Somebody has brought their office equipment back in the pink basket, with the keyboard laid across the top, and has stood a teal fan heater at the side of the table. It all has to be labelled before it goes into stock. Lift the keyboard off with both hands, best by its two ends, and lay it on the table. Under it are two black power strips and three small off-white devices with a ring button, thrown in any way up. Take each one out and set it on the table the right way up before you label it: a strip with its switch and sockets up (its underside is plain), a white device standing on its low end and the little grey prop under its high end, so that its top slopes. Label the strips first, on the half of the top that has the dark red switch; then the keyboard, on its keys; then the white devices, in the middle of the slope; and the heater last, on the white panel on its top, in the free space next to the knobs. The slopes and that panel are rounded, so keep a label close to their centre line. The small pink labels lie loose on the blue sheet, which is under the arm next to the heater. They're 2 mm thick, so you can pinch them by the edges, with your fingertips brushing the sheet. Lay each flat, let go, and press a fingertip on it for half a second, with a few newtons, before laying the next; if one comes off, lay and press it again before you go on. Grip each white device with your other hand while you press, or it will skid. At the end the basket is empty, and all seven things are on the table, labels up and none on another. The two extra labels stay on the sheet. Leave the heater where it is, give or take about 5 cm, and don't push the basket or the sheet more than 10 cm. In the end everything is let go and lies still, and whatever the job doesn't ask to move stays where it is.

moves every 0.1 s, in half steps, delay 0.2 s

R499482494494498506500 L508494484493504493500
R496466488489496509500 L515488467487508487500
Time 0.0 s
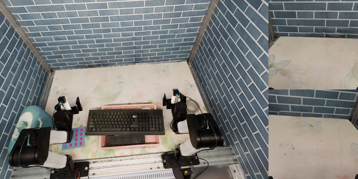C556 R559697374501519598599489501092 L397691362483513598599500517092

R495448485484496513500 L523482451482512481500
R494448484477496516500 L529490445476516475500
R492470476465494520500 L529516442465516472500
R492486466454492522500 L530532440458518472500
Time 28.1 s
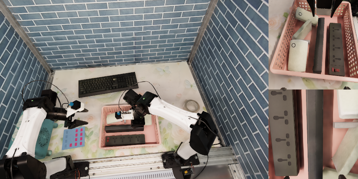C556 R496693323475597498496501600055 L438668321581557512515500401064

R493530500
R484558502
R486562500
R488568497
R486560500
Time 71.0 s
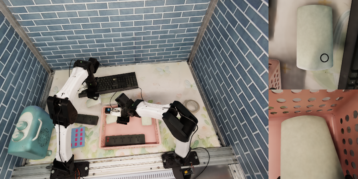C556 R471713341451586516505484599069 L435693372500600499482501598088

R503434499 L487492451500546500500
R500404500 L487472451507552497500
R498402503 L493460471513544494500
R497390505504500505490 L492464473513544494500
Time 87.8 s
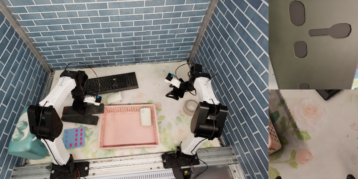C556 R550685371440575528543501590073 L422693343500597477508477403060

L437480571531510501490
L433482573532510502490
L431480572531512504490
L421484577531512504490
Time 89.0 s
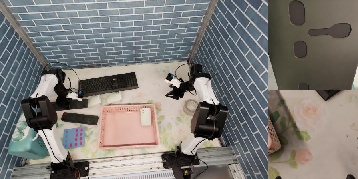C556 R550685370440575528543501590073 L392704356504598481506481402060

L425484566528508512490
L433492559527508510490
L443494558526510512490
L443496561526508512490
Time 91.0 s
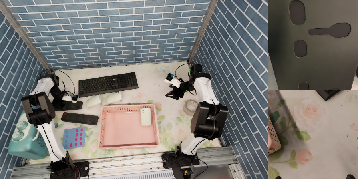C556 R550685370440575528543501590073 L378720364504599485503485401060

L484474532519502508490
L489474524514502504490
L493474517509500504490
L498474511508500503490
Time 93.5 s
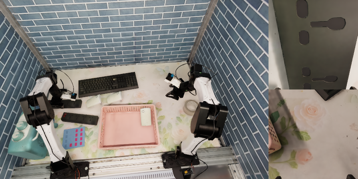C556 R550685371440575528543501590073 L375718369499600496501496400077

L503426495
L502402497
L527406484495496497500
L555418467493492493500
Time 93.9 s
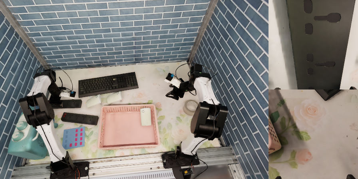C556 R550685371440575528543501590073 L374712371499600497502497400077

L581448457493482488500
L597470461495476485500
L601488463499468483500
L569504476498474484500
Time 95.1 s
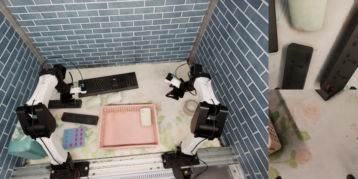C556 R550685371440575528543501590073 L403692361509599503526501403077

L570502499509472487500
L573504498507468486500
L583506490507464486500
L567504496506472487500
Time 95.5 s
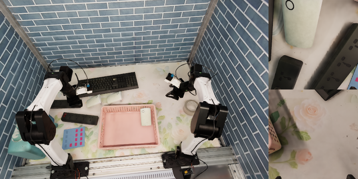C556 R550685371440575528543501590073 L415690357514599509539503408077

L568504499509470487500
L572508500510468485500
L583510495508464484500
L567508501506472487500
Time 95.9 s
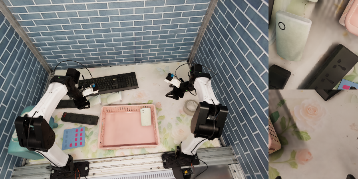C556 R550685371440575528543501590073 L426689354517598514550503414077

L566506505509470487500
L570510503509466487500
L582512496509462487500
L563508503509470489500
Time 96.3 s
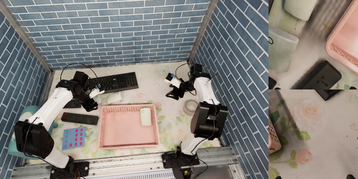C556 R550685371440575528543501590073 L436688351520596518559503419077

L558508510511466491500
L561512509511464491500
L576514505512460489500
L560512506510470492500
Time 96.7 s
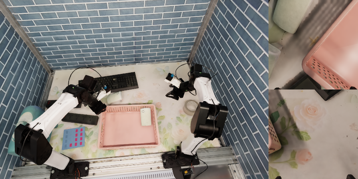C556 R550685371440575528543501590073 L449688347523594524569501428077

L557512511513466492500
L562512512514462490500
L577516507517460489500
L561512509514468490500
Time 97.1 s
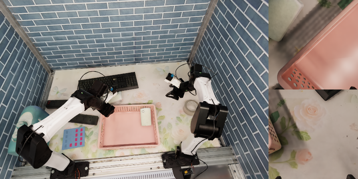C556 R550685371440575528543501590073 L460689344524593528577500436077

L558514514514464490500
L562520515514460490500
L578526508514458490500
L563530510510468492500
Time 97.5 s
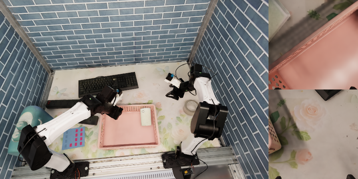C556 R550685371440575528543501590073 L471688341525590535584498446077

L561530516510464492500
L566524520514462490500
L584522515517458489500
L572516514515468491500
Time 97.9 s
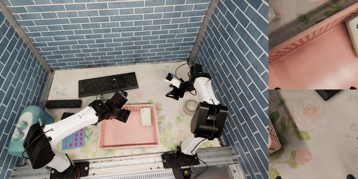C556 R550685371440575528543501590073 L481691337523589540590496457077

L572512518517464489500
L572512518518462488500
L580516517518460488500
L567520511515468491500
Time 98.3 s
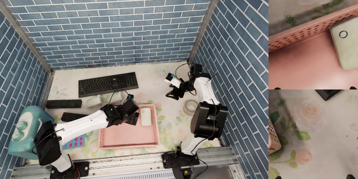C556 R550685371440575528543501590073 L492692335522586546594493468077

L556520513514470493500
L546516518514470493500
L543516519513472494500
L535522516511474498500
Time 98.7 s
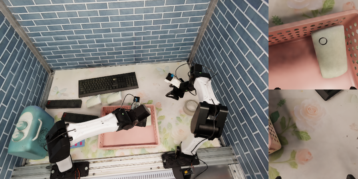C556 R550685371440575528543501590073 L503693333521583551597489478077

L529526510510480499500
L523526513511482502500
L519526515509484504500
L519524515509484504500
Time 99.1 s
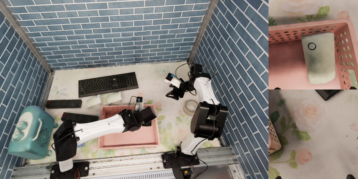C556 R550685371440575528543501590073 L508693332519581555598486487077

L520524513509486504500
L519526510509486504500
L514526512509490504500
L507526514508490506500
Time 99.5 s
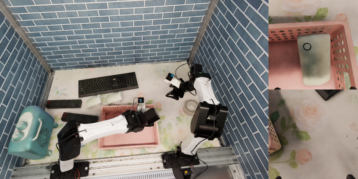C556 R550685371440575528543501590073 L511693332518581557598485491077

L503526517508492506500
L503526517508494506500
L503526517508494506500
L503526517508494506500
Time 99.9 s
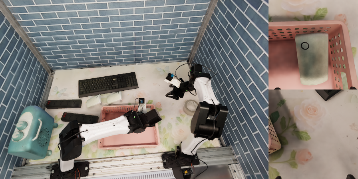C556 R550685371440575528543501590073 L512693332517580557598484493077

L506522513507496504500
L505512511505498503500
L504500505
L503494502
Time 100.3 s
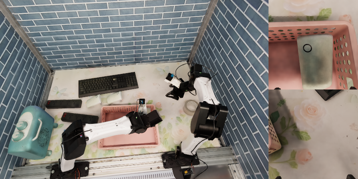C556 R550685371440575528543501590073 L512697333513580559599488494077

L504494501
L503496499
hold
hold
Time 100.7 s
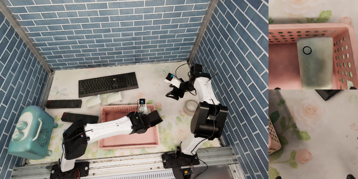C556 R550685371440575528543501590073 L512697334513578561599488495077

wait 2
L502526516
L505550532498502499500
L507556533
L502562530
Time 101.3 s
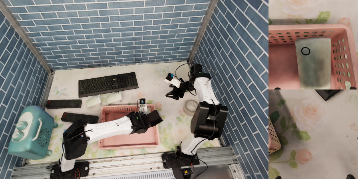C556 R550685371440575528543501590073 L513697334514578561599486495077

L500558526495504504500
L503554524496506502500
L502556526496506502500
L501556524493504503500
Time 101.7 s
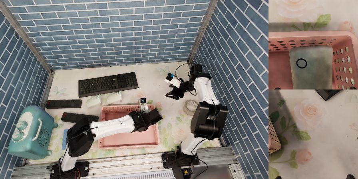C556 R550685371440575528543501590073 L514702339514577562599486495077

L500554519493504503500
L500548514493504503500
L502534508494504501500
L500530507494504501500
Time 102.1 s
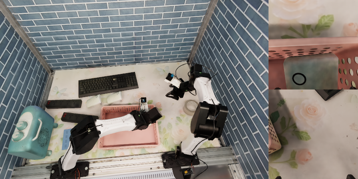C556 R550685371440575528543501590073 L515708344514577562599486495077

L499528509494504501500
L500530512494504501500
L501534513494504501500
L502534511494504501500
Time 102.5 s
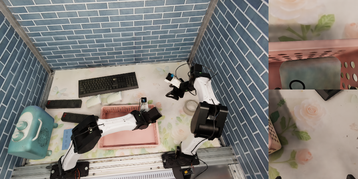C556 R550685371440575528543501590073 L515710345514577562599486495077

L503526507494504501500
L504518505496504499500
L503512502496504499500
L503508502
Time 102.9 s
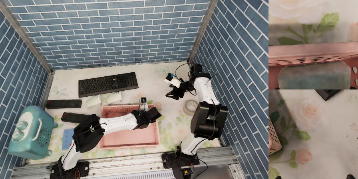C556 R550685371440575528543501590073 L515714346513578561599488495077

L503508502
L503508502
L503508502
L503506502
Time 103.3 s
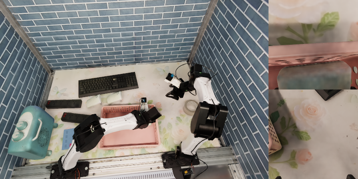C556 R550685371440575528543501590073 L515714346513578561599488494077

L502504501
hold
hold
hold
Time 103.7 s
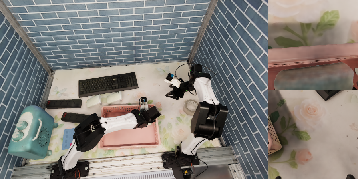C556 R550685371440575528543501590073 L515715347514579560599487493077

L501500498501500498460
L500500500501500498460
L498502499500500500460
L497502498502500501460
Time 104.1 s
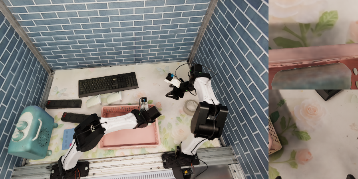C556 R550685371440575528543501590073 L516715347515579560599486493065

L497502498501500503460
L493484496
L490464493
L485436490
L482406488
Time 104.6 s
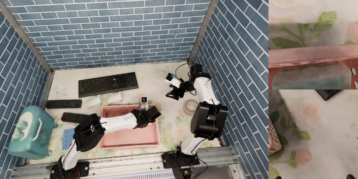C556 R550685371440575528543501590073 L516715347515579560599486493065

L483402489
L487380491503500495490
L487368491504498493490
L485376490504498493490
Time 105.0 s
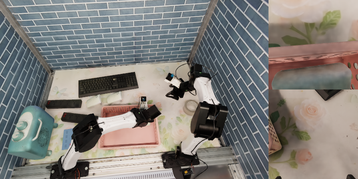C556 R550685371440575528543501590073 L514710346512580558599490493065

L479374484503500495490
L472374481
L472384481
L466384475504518498490
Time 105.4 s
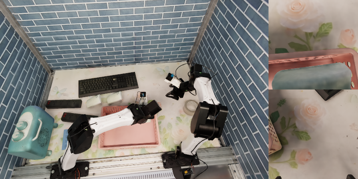C556 R550685371440575528543501590073 L513698345513580559599488493065

L458386470504534498490
L453394491503548499490
L455402514504554501490
L464430551504556501490
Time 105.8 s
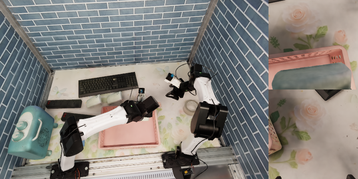C556 R550685371440575528543501590073 L509684342519579558598488484065

L478456567503560502490
L494468570503566502490
L510466572506570499490
L523472575508570496490
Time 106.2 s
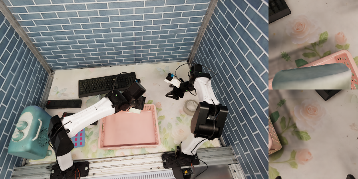C556 R550685371440575528543501590073 L501676351530580551592490463065

L522486572505572496490
L518500567504570498490
L516506563503570499490
L513522549503570499490
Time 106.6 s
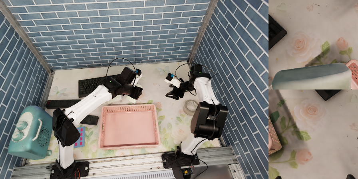C556 R550685371440575528543501590073 L501675367543580543578491439065

L514536538501572498490
L509556515499570497490
L509566501499570497490
L508570488499570497490
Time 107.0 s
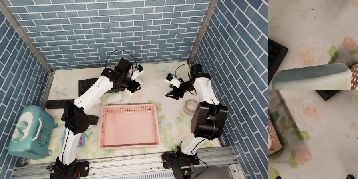C556 R550685371440575528543501590073 L501680378551580532561493421065

L513564487502570494490
L515556488503552492490
L512548486501536491490
L510536485499522490490
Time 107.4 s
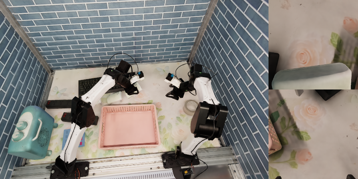C556 R550685371440575528543501590073 L500697381555582512532493405065

L514518490500514488490
L512514496500508488490
L511508498502506487490
L511508498500506488490
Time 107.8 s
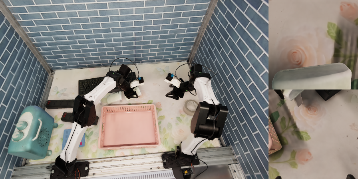C556 R550685371440575528543501590073 L500706380556583506522492403065

L509502497500504488490
L512490500503504488490
L511494498500504488490
L509490497500504488490
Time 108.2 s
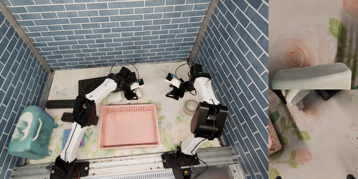C556 R550685371440575528543501590073 L500711380556583506521493403065

L509490497500504488490
L508490496499504490490
L508484496499504490490
L509478497499504490490
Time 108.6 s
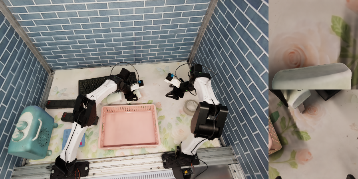C556 R550685371440575528543501590073 L500714380556582506521493403065

L508478496499504490490
L509478494499504490490
L509478494498504492490
L506480494498502492490
